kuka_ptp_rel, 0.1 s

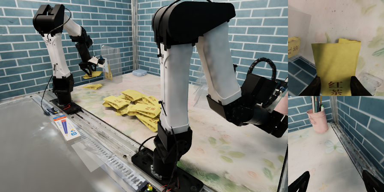R joints -32 86 22 42 -15 0, 347 -468 96, 89 -26 -37, -31 -95 -10, 92. L joints 37 84 59 -51 10 100, 251 454 96, 28 -1 -96, -87 -43 -25, 49. Camera -292 -502 377, 67 63 -39, 68 -73 0

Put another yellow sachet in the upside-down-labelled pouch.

L: PTP_REL {A1 0.90, A2 -1.50, A3 -0.37, A4 1.26, A5 3.07, A6 -2.12}
L: GRIP(38.4)
